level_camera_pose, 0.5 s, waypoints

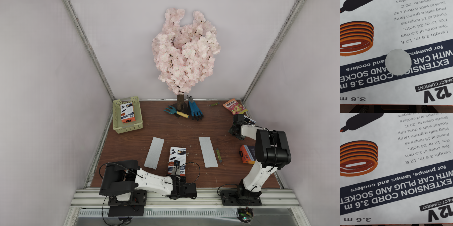R 466 857 512, 40 84 37, 70 -1 -72, 59. L 17 860 220, 6 84 55, 99 2 -13, 59. Camera 887, -2 77 64, 100 2 0
R617714378540584537570499428059 L504715305506584555599502487059

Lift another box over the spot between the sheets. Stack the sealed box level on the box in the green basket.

R616712378539585537570499429036 L505712305506583555599501487036
